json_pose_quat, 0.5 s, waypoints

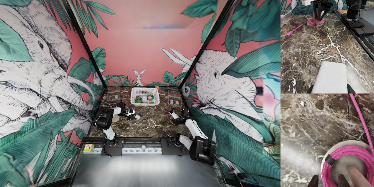R 197 -309 48, 33 18 -93, 50 -87 1, 26. L 217 94 101, -16 -95 -27, -99 17 0, 38. Camera -119 63 900, 63 -1 -77, 0 -100 2
{"right": {"position": [0.197, -0.309, 0.048], "rotation": [0.047, -0.948, -0.253, -0.188], "gripper": 0.026}, "left": {"position": [0.217, 0.094, 0.101], "rotation": [0.462, 0.512, -0.609, 0.391], "gripper": 0.038}}

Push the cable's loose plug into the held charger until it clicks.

{"right": {"position": [0.228, -0.288, 0.080], "rotation": [0.105, -0.905, -0.338, -0.236], "gripper": 0.038}, "left": {"gripper": 0.018}}
